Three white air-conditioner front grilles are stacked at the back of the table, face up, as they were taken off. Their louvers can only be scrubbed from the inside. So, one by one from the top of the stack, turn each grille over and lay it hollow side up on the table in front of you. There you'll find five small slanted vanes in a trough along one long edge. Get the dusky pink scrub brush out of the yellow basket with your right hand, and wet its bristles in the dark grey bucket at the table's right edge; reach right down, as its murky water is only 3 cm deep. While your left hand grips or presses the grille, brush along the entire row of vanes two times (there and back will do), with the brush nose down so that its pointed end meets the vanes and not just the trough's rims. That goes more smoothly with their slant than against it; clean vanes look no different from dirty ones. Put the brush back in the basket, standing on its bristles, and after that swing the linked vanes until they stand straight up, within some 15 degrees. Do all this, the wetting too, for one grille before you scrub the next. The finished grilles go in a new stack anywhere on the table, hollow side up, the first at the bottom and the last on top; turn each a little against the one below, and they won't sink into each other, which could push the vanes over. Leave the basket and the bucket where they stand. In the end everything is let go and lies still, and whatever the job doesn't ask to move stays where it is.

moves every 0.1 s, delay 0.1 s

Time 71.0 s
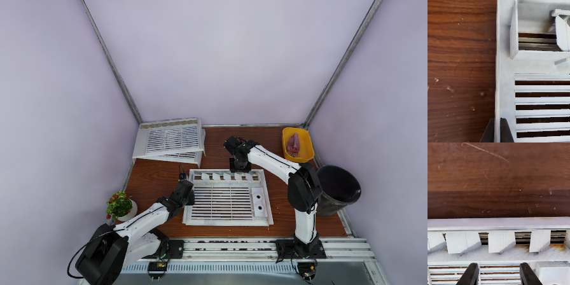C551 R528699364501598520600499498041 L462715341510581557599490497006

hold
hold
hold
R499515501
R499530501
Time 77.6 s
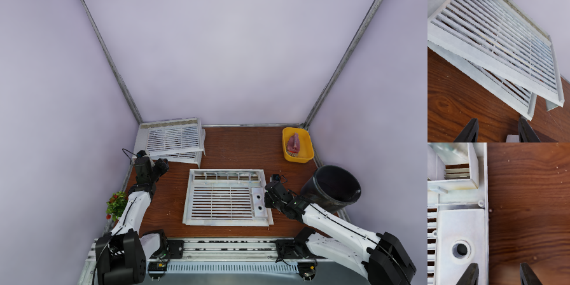C551 R564710334498584554600505496042 L432684370509552585579444526042

R487506514503498505500 L498490505504499499500
R488506513502498504500 L499491504503500500500
R488506512502498504500 L499493503
R489506512501498504500 L499495502
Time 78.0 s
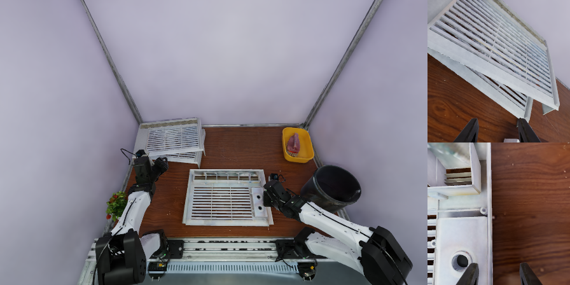C551 R564712336498584555600505496042 L431682371509550586578443525042

R489505510501498504500 L499497501
R489503509501498504500
R489501507502498504500
R490500506501498504500
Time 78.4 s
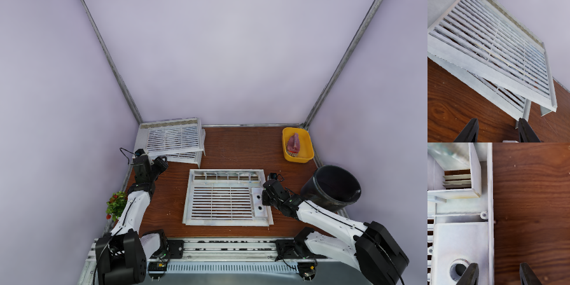C551 R563713337497583555600506497042 L431681372509549587578442525042

R491501505501498504500
R491501504501498504500
R492501504501499504500
R493500503500499503500
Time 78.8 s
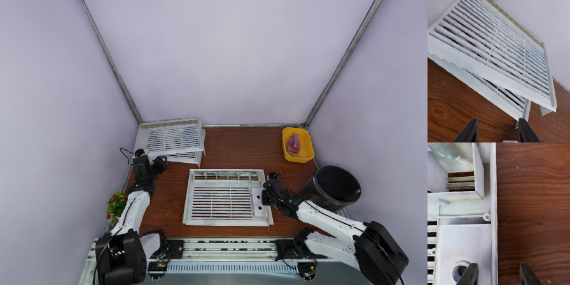C551 R562713338495583556600507497042 L431681372509549587578442525042

R495500502
R497499502
R498498502
R499498501
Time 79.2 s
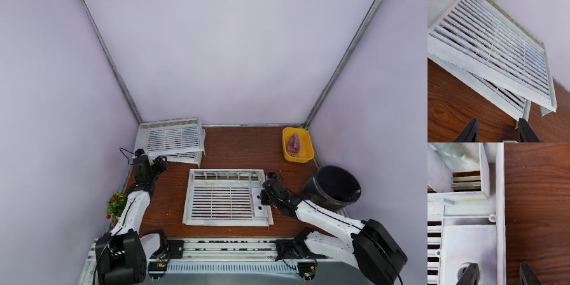C551 R561714338493583555600509498042 L431681372509549587578442525042

R500498501
hold
hold
hold
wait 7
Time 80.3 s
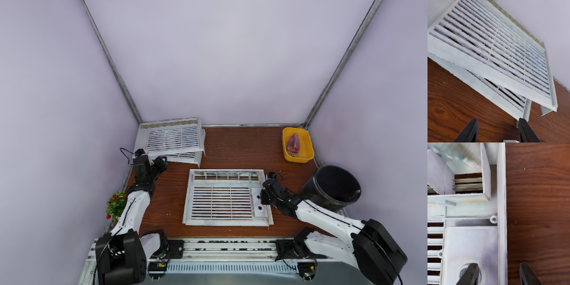C551 R561713339493583556600509498042 L431681371509549587578443525042

hold
hold
R500500500500500500460
R500500500500500500460
R500500500500500500481
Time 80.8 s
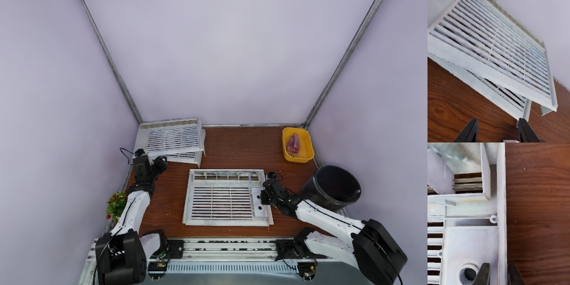C551 R561713339493583556599511496005 L431681371509549587578443525042

hold
R502501500501498497500
R502501500501498497500
R497492504503498503496
R493482508506498509496
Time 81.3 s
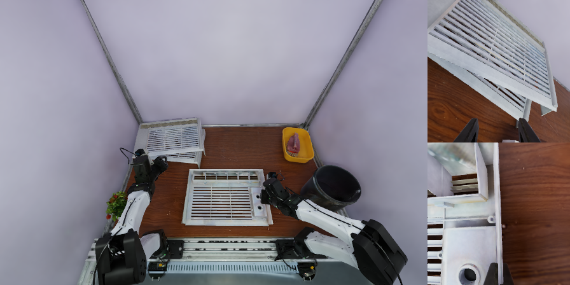C551 R561713339492583555599512496005 L431681371509549587578443525042

R488474512508498514496
R483469514509498518497
R483461515509499521497
R481450516510500524497
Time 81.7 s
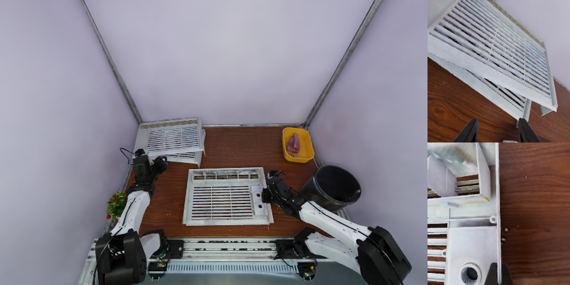C551 R561710340487581558599516499004 L431681371509549587578443525042

R483438515511500524497
R483427515511499524497
R478432517512499524497
R476435517512499524497
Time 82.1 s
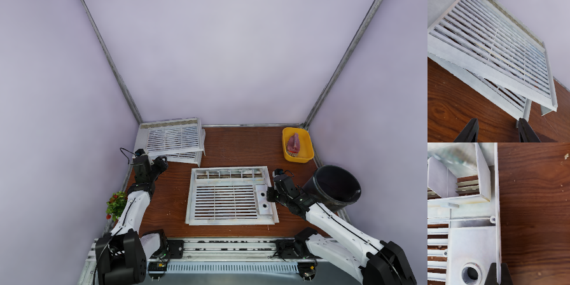C551 R565703339487581557598517497004 L431681371509549587578443525042

R480437514510498523497
R487432511509498522497
R489428512510498522497
R494429520512497522497
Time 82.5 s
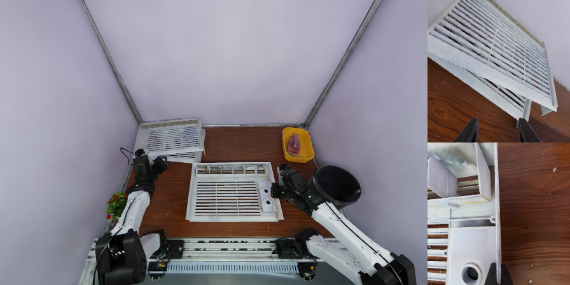C551 R568694339486581557598519497004 L431681371509549587578443525042

R499436525511496521497
R498447524510495520497
R500455528509494518497
R501461532509492517497
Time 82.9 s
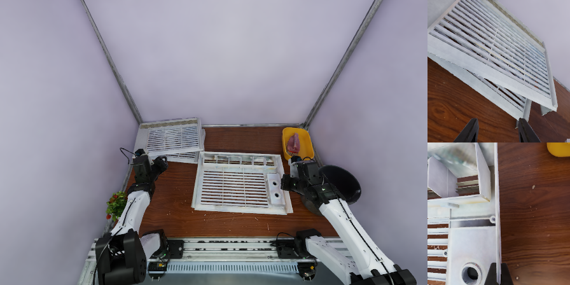C551 R578683343486580558597522492004 L431681371509549587578443525042

R499462533510491517497
R500460540512491516497
R498459544513491516497
R496459545513491516497
